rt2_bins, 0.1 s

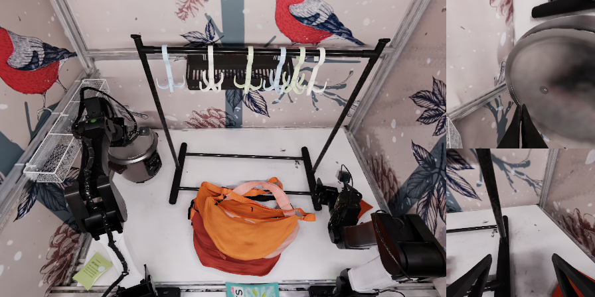R 360 -345 98, 95 -21 -25, -21 -98 0, 90. L 512 435 223, 66 1 -75, -75 -2 -66, 0. Camera -131 62 882, 65 0 -76, -1 -100 -1

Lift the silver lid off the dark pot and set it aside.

0 128 128 128 128 128 128 0 130 128 128 128 129 128 255
